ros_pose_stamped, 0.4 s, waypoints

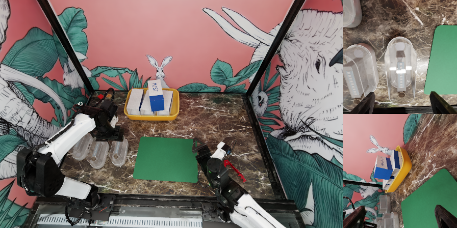R 242 -174 183, 92 30 -25, -12 -41 -91, 94. L 264 247 146, 10 -2 -99, 5 -100 2, 79. Camera -106 -73 878, 60 5 -80, 8 -100 0
right_pose: {position: {x: 0.2422, y: -0.1737, z: 0.1835}, orientation: {x: -0.713, y: 0.344, z: -0.440, w: 0.423}}
right_gripper: {position: 0.0941}
left_pose: {position: {x: 0.2640, y: 0.2466, z: 0.1455}, orientation: {x: 0.998, y: 0.026, z: 0.050, w: 0.011}}
left_gripper: {position: 0.0794}

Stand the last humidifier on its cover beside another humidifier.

finished: true
